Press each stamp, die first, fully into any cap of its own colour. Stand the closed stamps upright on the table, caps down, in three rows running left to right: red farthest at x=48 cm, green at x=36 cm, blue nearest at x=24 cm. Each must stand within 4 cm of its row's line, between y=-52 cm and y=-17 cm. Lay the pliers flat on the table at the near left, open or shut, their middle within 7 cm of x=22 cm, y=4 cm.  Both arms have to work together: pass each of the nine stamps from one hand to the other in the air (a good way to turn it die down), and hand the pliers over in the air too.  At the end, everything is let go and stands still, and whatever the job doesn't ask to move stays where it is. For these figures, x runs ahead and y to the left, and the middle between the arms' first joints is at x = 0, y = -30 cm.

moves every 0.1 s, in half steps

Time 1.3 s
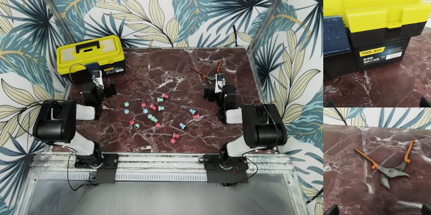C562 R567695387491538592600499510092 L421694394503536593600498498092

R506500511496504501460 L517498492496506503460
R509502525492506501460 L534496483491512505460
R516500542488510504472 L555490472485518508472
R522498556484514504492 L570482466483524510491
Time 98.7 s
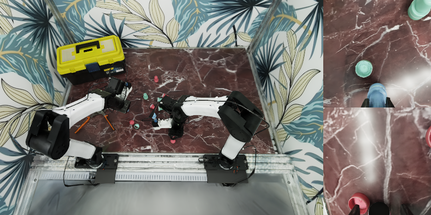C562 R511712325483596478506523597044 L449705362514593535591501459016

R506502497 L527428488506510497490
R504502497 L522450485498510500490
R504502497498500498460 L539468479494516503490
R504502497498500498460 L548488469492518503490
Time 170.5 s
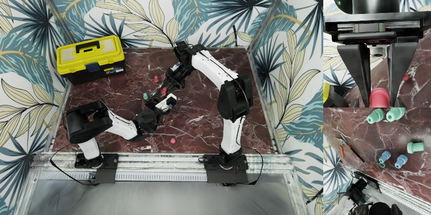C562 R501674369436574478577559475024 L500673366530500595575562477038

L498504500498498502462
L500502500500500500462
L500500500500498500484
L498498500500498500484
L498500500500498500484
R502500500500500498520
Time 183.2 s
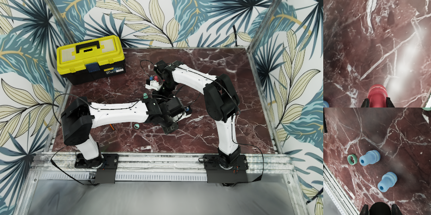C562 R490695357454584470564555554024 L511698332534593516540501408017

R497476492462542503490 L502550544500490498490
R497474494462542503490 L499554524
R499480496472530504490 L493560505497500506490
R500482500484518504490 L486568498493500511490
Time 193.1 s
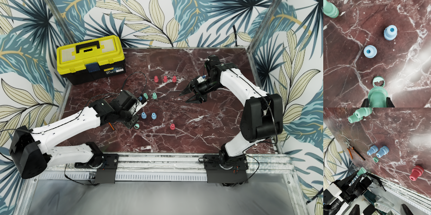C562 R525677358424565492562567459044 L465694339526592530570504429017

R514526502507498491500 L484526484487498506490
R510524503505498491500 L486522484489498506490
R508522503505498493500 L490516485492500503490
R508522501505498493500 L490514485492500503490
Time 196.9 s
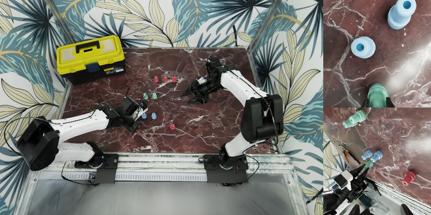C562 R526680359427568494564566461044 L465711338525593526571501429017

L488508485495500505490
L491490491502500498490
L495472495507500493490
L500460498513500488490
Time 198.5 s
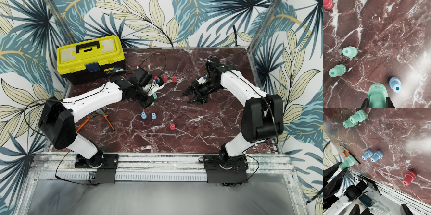C562 R526680359427568494564566461044 L485689362533590528557504418017

L551518552495522505490
L549526552495522505490
L549530550493522505490
L547540550493522505490
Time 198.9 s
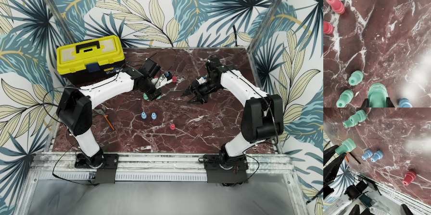C562 R526680359427568494564566461044 L494691373534591525549505413017

L545544548492522503490
R497502496506494497494 L540556543492520503490
R495504493510490497494 L538562541492520503490
R492508487517484492500 L528562525494516503490
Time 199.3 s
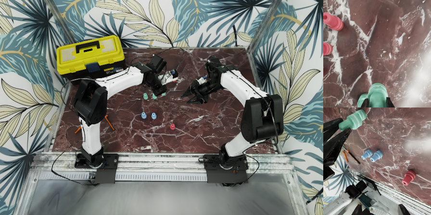C562 R526680358427568494565566462038 L499698381534592521541505409017

R492510485523480489500 L517558510494510501490
R490508485530476486500 L508554497492506501490
R490504489537476487500 L505558491488504504490
R493502493539476487500 L498570486485502506490
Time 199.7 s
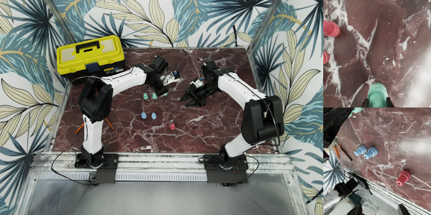C562 R524682354430571492570566473038 L501703383535592520538505408017

R493504495538474485500 L493576481483502508490
R494504497540474484500 L491576479481502511490
R493506495540474484500 L491576479481502511490
R495504495540476484500 L496544484487502506516
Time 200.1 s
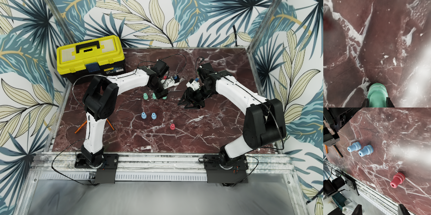C562 R523684351435576492576564490038 L501710382532594515538502408017

R494504497540476484500 L499508490494502499516
R494504499541476486500 L499500490496502499514
R494504499541476486500 L499498490
R494502501539478487500 L501468494501500494500
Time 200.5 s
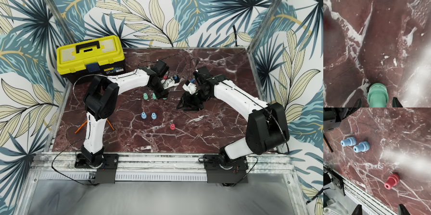C562 R521686348440580495580560506038 L501711382532594515538502407031

R493500505539478487500 L506438497507500489500
R495498509533482490500 L506426497511500488500
R495498509533482490500 L489416491507494491500
R495498505535482489500 L472420484501488494500
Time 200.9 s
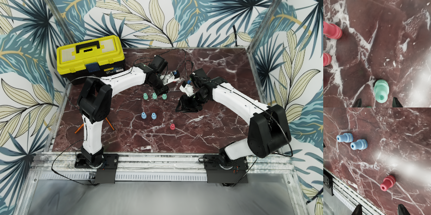C562 R520687347444583497581555519038 L501699384537590522538507408031

R495496505533484492500 L467446478496488499500
R495496505533482492500 L446468471492478501500
R493496507535480489500 L431484465488472504500
R490498503539478489500 L416494461488464504500
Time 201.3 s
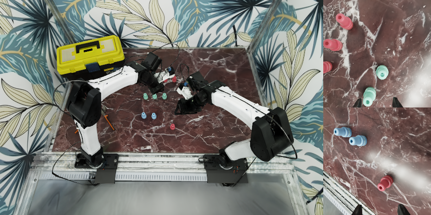C562 R519688344448585500581550531038 L494692381536590525546506411031

R488498504541476488500 L413488467492462501500
R491498505541478488500 L413488471494460501500
R489496510541478488500 L418488475496460501500
R489498508541478488500 L420490476496458499500
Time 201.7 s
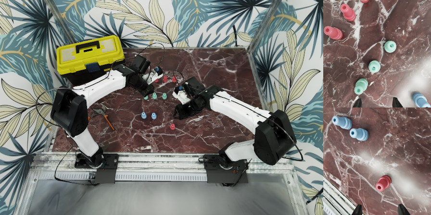C562 R517690341452588504579541546038 L481690376532590529561504421031

R489496510541478490500 L420492474496458499500
R489494510541478490500 L418492475496458499500
R489492510543478490500 L418490475496460499500
R487492510543478490500 L418492473496460501500
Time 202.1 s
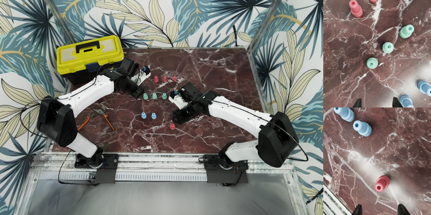C562 R516692338456590510575530560038 L469687373527590535575503434031

R487494510543478490500 L415496469494460501500
R487494512541480492500 L415498467492460501500
R486492514539482493500 L419502467490462501500
R488488518534486495500 L440504472490470503500
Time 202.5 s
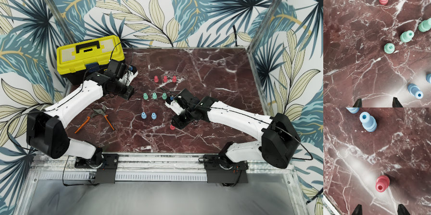C562 R515694335460590515568519570038 L457684370522589540586502448031

R486486518532488498500 L450508472490474503500
R488488518530490498500 L454510474490478503500
R488488516530490498500 L452512474490478503500
R488486516528490500500 L456508476492480503500
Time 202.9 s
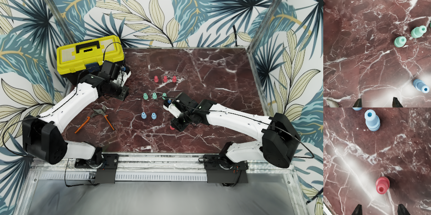C562 R514696334462590519565512575038 L451684368518589541590501457031

R488482518527492502500 L467508478492484503500
R488484518525494503500 L471510478492486503500
R486488518523494503500 L473512479492486503500
R486492516522494501500 L471512480492486503500
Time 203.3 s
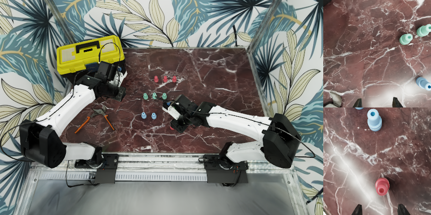C562 R514696334462590522562508578038 L448683367516589542592501462031

R488494516522494501500 L471510482492486503500
R488494516520494501500 L476510483492488503500
R488490518519496504500 L481512482492490503500
R489486520517498504500 L488514483492492503500
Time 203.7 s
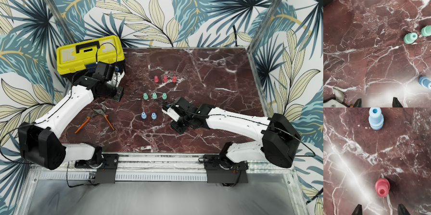C562 R513698334462590523560505580038 L446683366515590542594501465031

R489484520517498504500 L488514485492494503500
R488484518515500504500 L490512485494494503500
R488484518515500504500 L490512485494494503500
R490486515512500502500 L492510487494496501500
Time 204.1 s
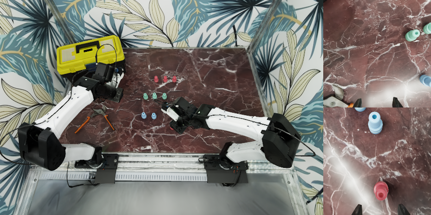C562 R513697335462589526560502580038 L445684365514590541594501466031

R493488511508500503500 L495504493
R497492506506500501500 L498502498
R499492504
R498496500
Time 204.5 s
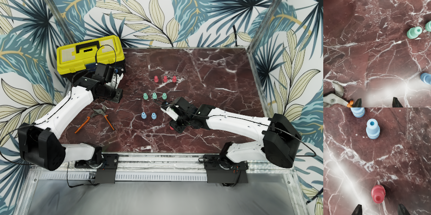C562 R512696336461587529560500580038 L444684364513591540594501467031

hold
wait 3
R496514503496500497500
R491526505493500493500
R489536506490500489500
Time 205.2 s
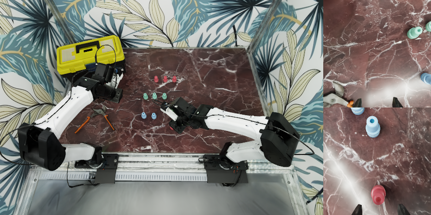C562 R512699336464589528560500580038 L444684364513591540595501467031

R487534508490500489500
R489528508491500491500
R493530505491500491500
R498530500491500491500
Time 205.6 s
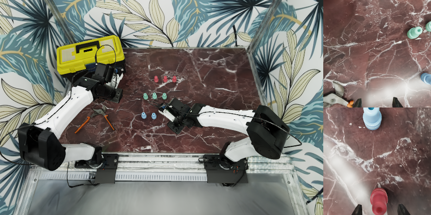C562 R511705336470592523560499580038 L444684364513591540595501467031

R502526500493500493500
R500516500493500495500
R500514502496500497500
R500512502
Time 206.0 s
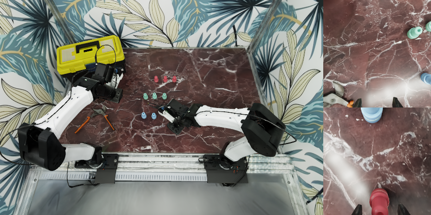C562 R512707336472594521559499580038 L444684364513591540595501467031

R498508502
R500506502
R500506502
R500506502
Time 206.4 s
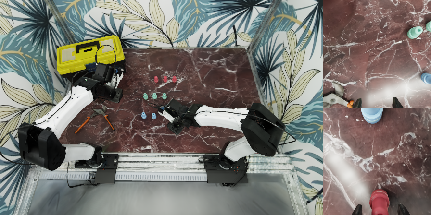C562 R512707336472594522559499581038 L444684364513591539595501467031

R500506502
hold
hold
R498496500498500500462
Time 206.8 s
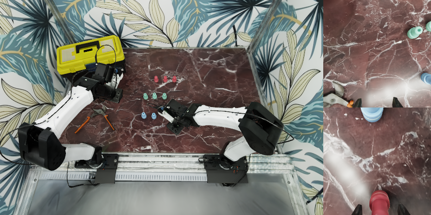C562 R511708336473594521559499581028 L444684364513591539595501467031

R500498498498500500462
R502500498498502500484
R504502497498502498484
R504502497498502498484
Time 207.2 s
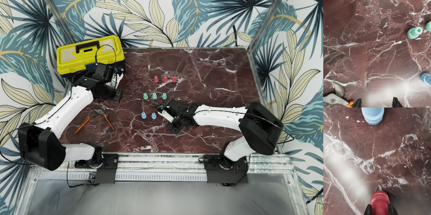C562 R511708336472594521559500581017 L444684365513591540595501467031

R498480500503502508490
R491454507510500515490
R495428521510504515490
R501410536508508511490
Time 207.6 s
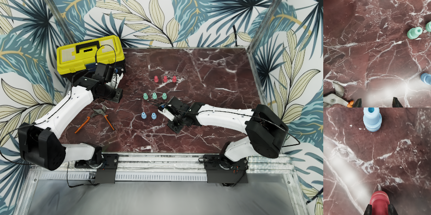C562 R511702338468592524560500580017 L444684365513591540595501467031

R510428559505514505490
R521456570500516500490
R529484563497514496490
R527500563495512495490
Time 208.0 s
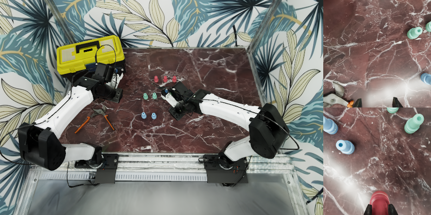C562 R513693350469591528569500573017 L444684365513591540595501467031

R523502566497512496490
R517498568500512498490
R516496571500512500490
R513498569500512500490
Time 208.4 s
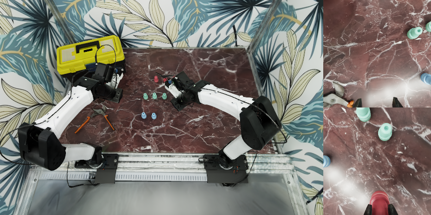C562 R517694362473592530575500566017 L444684365513591540595501467031

R516500573500514500490
R518502572500514500490
R518502574500514500490
R516502575500514500490
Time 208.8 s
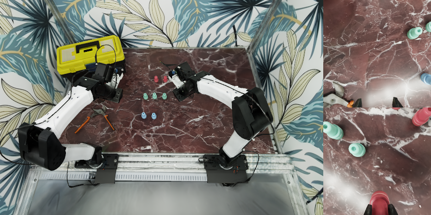C562 R520694375477592532581500558017 L444684365513591540595501467031

R516502575500514500490
R516502573500514500490
R518504572500516500490
R518506572500516498490
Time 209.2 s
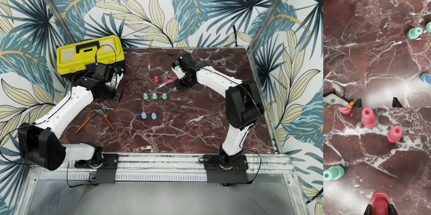C562 R523694388479592534586500551017 L444684365513591540595501467031

R518508572498516498490
R520510574498518498490
R524512573498520498490
R526514571498522498490
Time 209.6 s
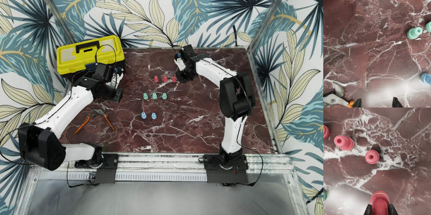C562 R526695401482592535590501544017 L444684365513591540595501467031

R523520569498522498490
R523524569497522496490
R518534546497516496490
R513540522497512496490
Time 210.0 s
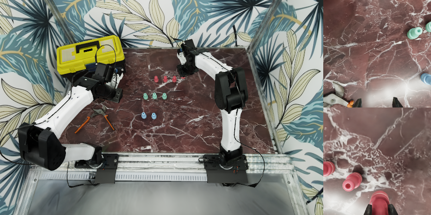C562 R529699411485592536593501536017 L444684365513591540595501467031

R510546501495508495490
R506550497493506495490
R507558495491504493490
R507562491489504493490
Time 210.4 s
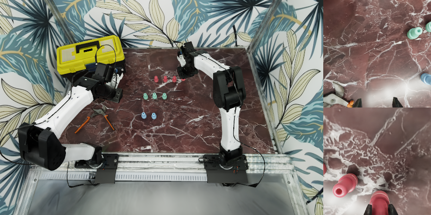C562 R529704411486594532593502535017 L444684365513591540595501467031

R507564489489504493490
R509562489489504493490
R505530495497504496516
R504504499502504498516
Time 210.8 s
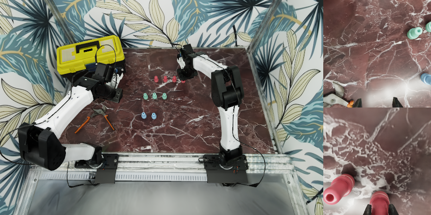C562 R529708411487594530593502535024 L444684365513591540595501467031

R504502499502504498514
R504500499
R503462504510504501500
R501426510519504504500
R512400496519506504500
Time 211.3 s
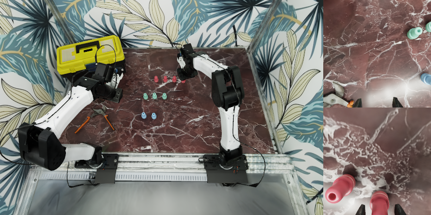C562 R529705411486594532593502535031 L444684365513591540595501467031

R522380483517508504500
R539402460510512501500
R551436445504514497500
R559474431497516496500
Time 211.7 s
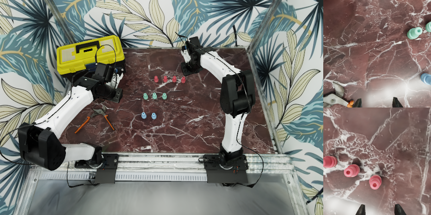C562 R533690407485591539595502532031 L444684365513591540595501467031

R559488431497518496500
R558486434499518496500
R556476440504516497500
R555472444508516499500
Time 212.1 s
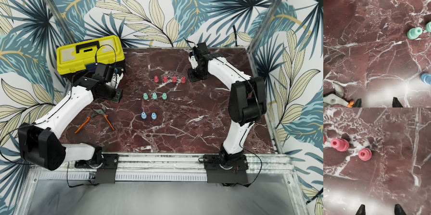C562 R542689396488592536596502526031 L444684365513591540595501467031

R557474444508516499500
R555476446508516499500
R553478446508516497500
R553480446506516497500
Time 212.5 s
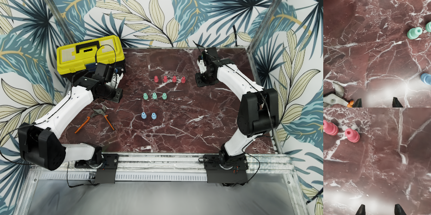C562 R550686386491592538598502520031 L444684365513591540595501467031

R555482444506516497500
R557484442504516497500
R556488436502516498500
R556490434502516498500
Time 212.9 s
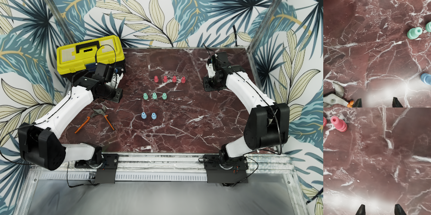C562 R558683378493591541599502513031 L444684365513591540595501467031

R550492437500514498500
R538496451499510496500
R531498458499508496500
R527502462497506496500
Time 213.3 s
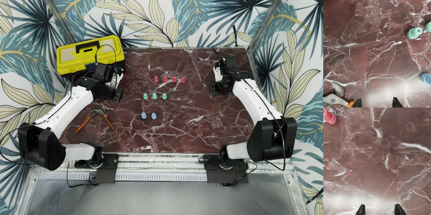C562 R564682371496591542600501507031 L444684365513591540595501467031

R527504462498506498500
R524500467
R518502469500502498500
R514502472500502498500
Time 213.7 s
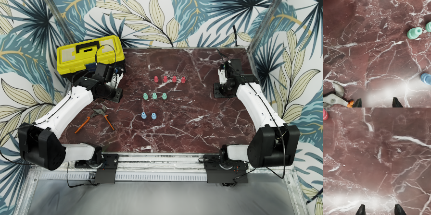C562 R568681368498591542600501504031 L444684365513591540595501467031

R513504474
R513504474
R511504474498502498500
R507504479
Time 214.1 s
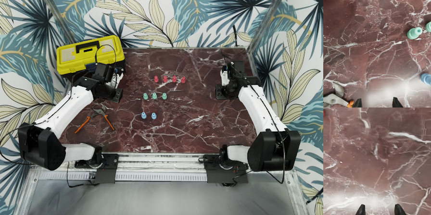C562 R570680365498591542600501503031 L444684365513591540595501467031

R504506483
R504508485
R502506488
R503506490
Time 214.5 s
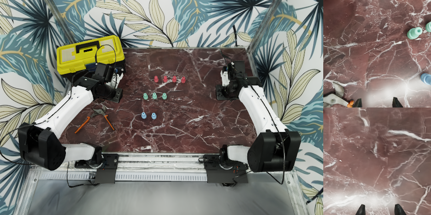C562 R570680364499591541600501502031 L444684365513591540595501467031

R501506490
R501504492
R501502496
hold
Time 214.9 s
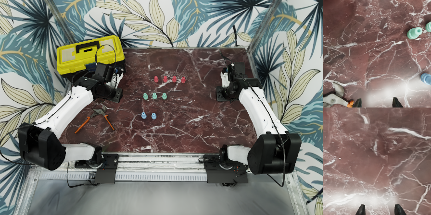C562 R570681363499591541600500502031 L444684365513591540595501467031

hold
hold
hold
hold
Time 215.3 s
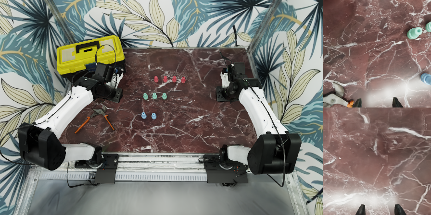C562 R570681363499591541600500503031 L444684365513591540595501467031

hold
hold
hold
hold
